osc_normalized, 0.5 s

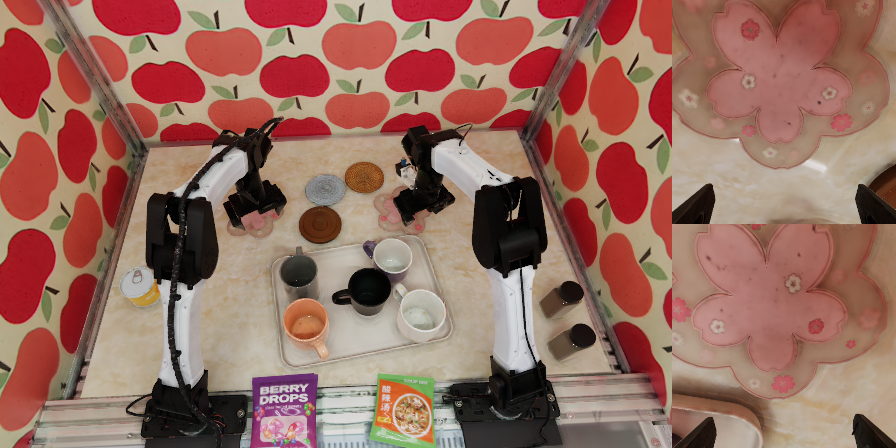R 422 -198 51, 0 -2 -100, 38 -92 2, 83. L 434 195 53, 0 -1 -100, 44 -90 1, 87. Camera -135 20 890, 54 -1 -84, -4 -100 -2

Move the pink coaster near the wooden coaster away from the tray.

[0.000, -0.004, 0.003, 0.002, 0.003, 0.001, -0.80, -0.001, 0.000, 0.000, 0.000, 0.000, 0.000, -0.87]
